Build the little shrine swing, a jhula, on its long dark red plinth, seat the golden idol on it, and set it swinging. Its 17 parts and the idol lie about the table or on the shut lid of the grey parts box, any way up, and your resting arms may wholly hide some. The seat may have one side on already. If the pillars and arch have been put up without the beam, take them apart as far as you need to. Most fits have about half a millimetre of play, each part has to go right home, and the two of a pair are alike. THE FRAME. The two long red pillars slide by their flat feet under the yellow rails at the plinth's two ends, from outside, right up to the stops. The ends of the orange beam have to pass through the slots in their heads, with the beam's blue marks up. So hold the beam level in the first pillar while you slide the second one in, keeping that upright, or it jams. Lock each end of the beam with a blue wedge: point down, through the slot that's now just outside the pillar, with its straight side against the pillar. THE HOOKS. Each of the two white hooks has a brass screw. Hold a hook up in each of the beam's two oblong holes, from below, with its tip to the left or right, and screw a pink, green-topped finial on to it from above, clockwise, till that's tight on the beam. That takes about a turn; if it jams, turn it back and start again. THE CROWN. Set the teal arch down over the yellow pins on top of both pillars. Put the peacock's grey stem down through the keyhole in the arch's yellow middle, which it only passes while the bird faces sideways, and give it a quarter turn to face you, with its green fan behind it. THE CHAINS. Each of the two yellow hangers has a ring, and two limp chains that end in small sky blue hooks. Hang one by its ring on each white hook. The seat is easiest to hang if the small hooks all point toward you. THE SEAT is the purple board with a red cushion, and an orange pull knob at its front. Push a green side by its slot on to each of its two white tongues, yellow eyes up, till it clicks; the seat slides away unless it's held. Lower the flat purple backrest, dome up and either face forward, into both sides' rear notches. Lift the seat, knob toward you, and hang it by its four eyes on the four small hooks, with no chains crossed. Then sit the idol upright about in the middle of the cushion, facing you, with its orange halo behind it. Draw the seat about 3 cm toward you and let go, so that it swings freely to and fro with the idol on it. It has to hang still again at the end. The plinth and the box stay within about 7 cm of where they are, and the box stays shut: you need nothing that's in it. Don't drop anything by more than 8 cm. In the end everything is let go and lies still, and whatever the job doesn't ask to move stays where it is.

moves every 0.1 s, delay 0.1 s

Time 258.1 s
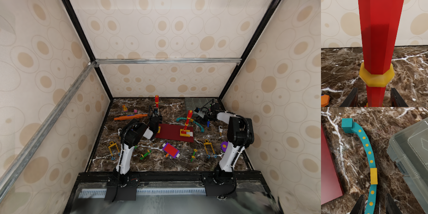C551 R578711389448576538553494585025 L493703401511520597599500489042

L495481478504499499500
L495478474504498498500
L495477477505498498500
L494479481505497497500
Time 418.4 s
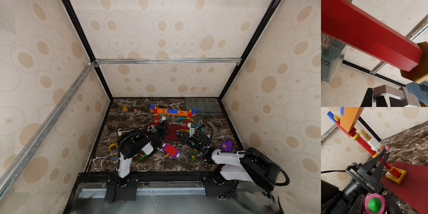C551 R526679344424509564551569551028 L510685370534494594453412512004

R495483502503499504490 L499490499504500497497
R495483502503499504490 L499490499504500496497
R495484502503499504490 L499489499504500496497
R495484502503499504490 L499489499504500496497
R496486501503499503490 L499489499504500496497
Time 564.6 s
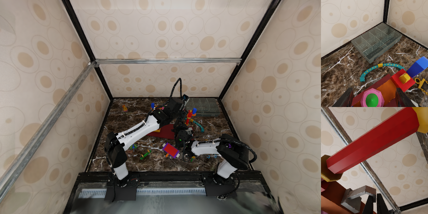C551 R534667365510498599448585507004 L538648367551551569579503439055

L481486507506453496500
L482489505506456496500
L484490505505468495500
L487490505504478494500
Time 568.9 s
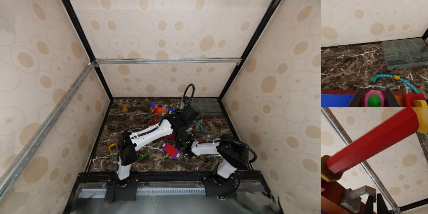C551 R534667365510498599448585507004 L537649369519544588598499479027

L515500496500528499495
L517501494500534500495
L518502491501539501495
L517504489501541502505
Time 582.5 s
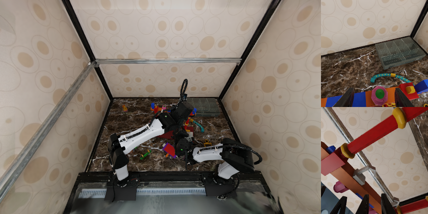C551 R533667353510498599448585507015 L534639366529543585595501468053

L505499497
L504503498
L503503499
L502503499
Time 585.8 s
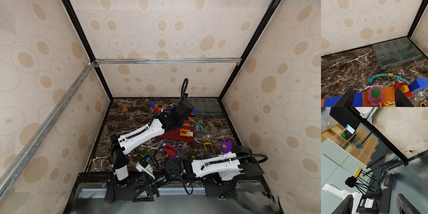C551 R473645250415500448464572560057 L535639365531544584594500465053

R538434457514473528500
R528425485507485527500
R517409519498500527500
R510397542491510527500
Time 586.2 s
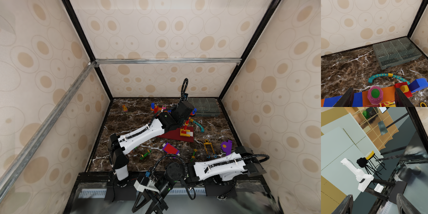C551 R479634241427494432442559556057 L535639365531544584594500465053

R512392552487514527500
R517392553485514527500
R524395551485513526500
R530396551486513526500
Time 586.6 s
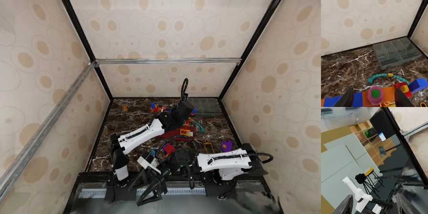C551 R477610259420473447442556559057 L535639365531544584594500465053

R536398551486513526500
R541399551487513527500
R541407555488517526500
R539415559489521525500
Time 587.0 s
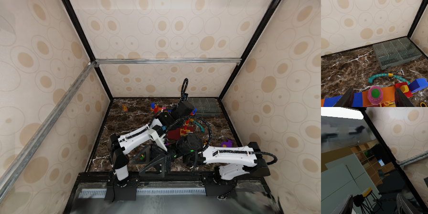C551 R481592275418457462443553562057 L535639365531544584594500465053

R535429565491527521500
R531439570493531518500
R535442572494534517500
R539444571494535517500
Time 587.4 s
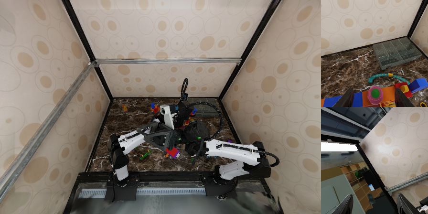C551 R486578299418444492457552574057 L535639365531544584594500465053

R544448572494536516500
R546453573494537515500
R553454566496536515500
R557454561497535515500
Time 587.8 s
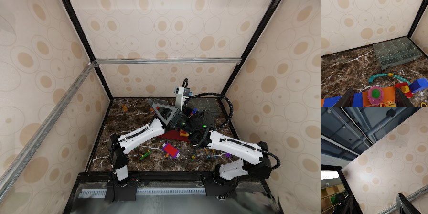C551 R494570320425437522478554581057 L535639365531544584594500465053

R545464539499525512500
R532472517500515509500
R520479501502507506500
R516481495503503505500
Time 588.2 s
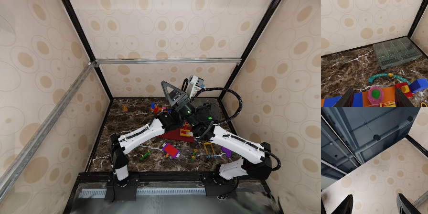C551 R502566332435435539493557582057 L535639365531544584594500465053

R515480493503502505500
R516479493504502506500
R514481493503501505500
R511486493503500504500
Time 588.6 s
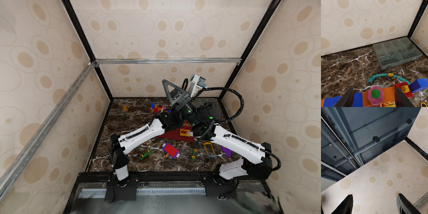C551 R504563332437433540493556583057 L535639365531544584594500465053

R509490494502500503500
R507493495502500503500
R506494496
R504496497
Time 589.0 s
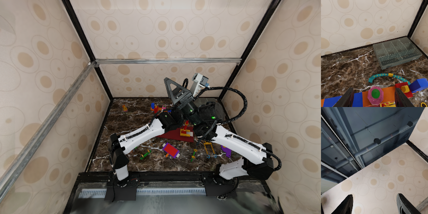C551 R506561331439431538492554584057 L535639365531544584594500465053

R501499498
hold
hold
R499502501
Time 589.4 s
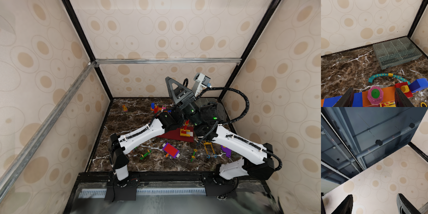C551 R506560330439430538491553584057 L535639365531544584594500465053

R499502501
R499502501
R499502501
R499502501
R499502501
R499502501
R499502501
R499502501
R499502501
R514497520499511500500
R530492539499521500500
R545489551500531500500
R554486554501535499500
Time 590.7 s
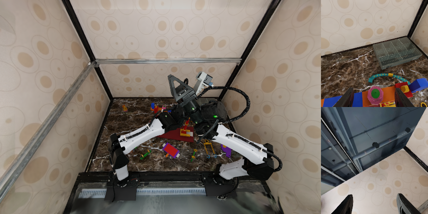C551 R513560339446431547504554584057 L535639365531544584594500465053

R556482541507534498500
R555479532513533496500
R535496529520528486500
R516512529525523476500
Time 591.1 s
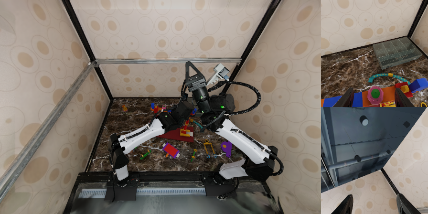C551 R531555353462427557537545581057 L535639365531544584594500465053

R507521524528520469500
R503527522529519465500
R505529519530519464500
R508530516531519464500
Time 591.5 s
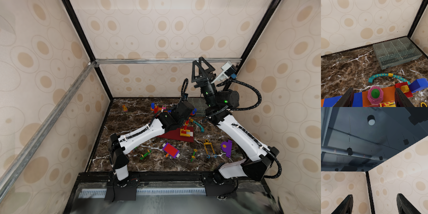C551 R539560361454426548565508576057 L535639365531544584594500465053

R511533515530519465500
R514536515529519465500
R516542521525519466500
R518546525520518467500
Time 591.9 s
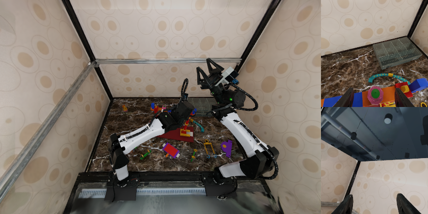C551 R548567364440431539576465554057 L535639365531544584594500465053

R513557542506515471500
R509567557493512476500
R505576567482510481500
R504583573475509485500
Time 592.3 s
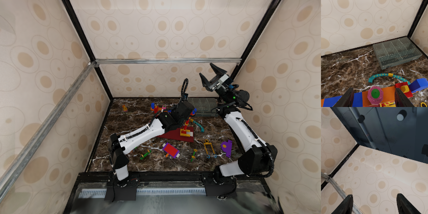C551 R554580375431445547572443539057 L535639365531544584594500465053

R506587570473508486500
R507588565473508487500
R510591558473507487500
R511592552473506488500
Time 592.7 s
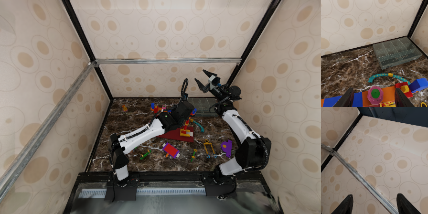C551 R556605394430469565568444546057 L535639365531544584594500465053

R513595545473505488500
R514596540473504488500
R515598533473503489500
R516599528473502489500
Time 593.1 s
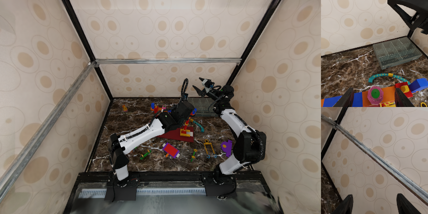C551 R560625404432489572566447554057 L535639365531544584594500465053

R516601521473501489500
R517601515473501490500
R516601507473499490500
R516600500472498491500
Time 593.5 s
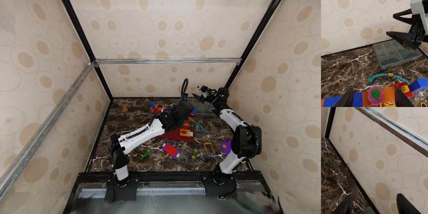C551 R566651410435514575562453563057 L535639365531544584594500465053

R516599493472497492500
R515599486471496493500
R514598478470495495500
R513596472470494496500
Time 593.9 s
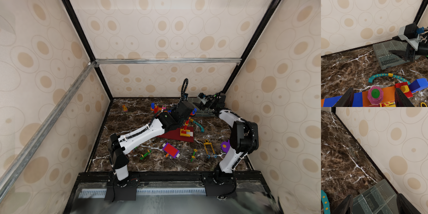C551 R573680407438540567558466574057 L535639365531544584594500465053

R512593464469493497500
R511590458469493499500
R510584452469492500500
R508579448470492502500
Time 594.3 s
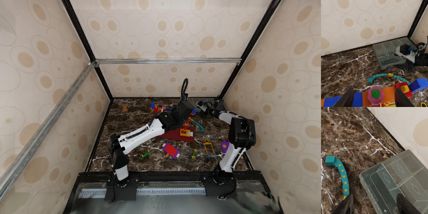C551 R578701400439557554554481582057 L535639365531544584594500465053

R504556459478493502500
R499536471486494503500
R495519481492495504500
R494514486494497504500
